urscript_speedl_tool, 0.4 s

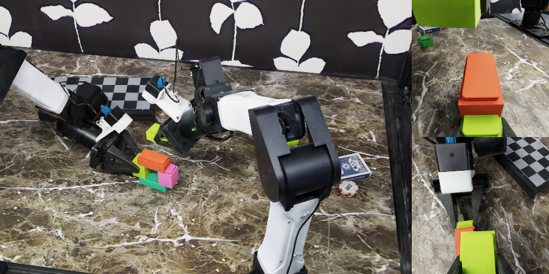R -87 800 891, -63 65 41, 53 -2 85, 31. L -148 893 905, 87 25 -43, -44 -1 -90, 31. Camera 937, 0 67 74, 100 0 0

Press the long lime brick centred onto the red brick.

speedl(in_tool([-0.019, -0.002, 0.046, 0.05, 0.01, -0.04]), a=5) # right
rq_move(255) # right
speedl(in_tool([0.000, 0.000, 0.000, 0.00, 0.00, 0.00]), a=5) # left
rq_move(255) # left
